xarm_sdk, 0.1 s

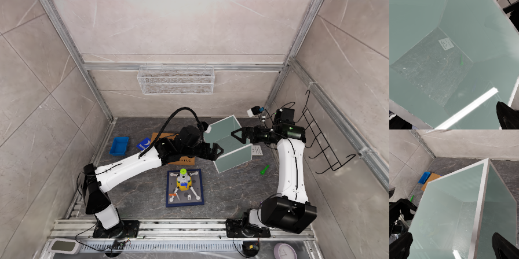R 319 -259 348, 51 68 -52, 49 -73 -47, 95. L 265 -136 296, 35 -75 -56, -53 -65 54, 95. Camera -131 -48 905, 65 -1 -76, 0 -100 1
right.set_servo_cartesian([319.2, -259.0, 348.0, -137.9, -45.0, 0.9])
right.set_gripper_position(850)
left.set_servo_cartesian([265.5, -136.0, 296.2, 135.7, -39.0, -7.9])
left.set_gripper_position(850)

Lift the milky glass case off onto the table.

right.set_servo_cartesian([327.2, -258.0, 357.0, -124.8, -45.8, -1.7])
left.set_servo_cartesian([292.5, -188.1, 341.1, 128.3, -44.0, -5.4])
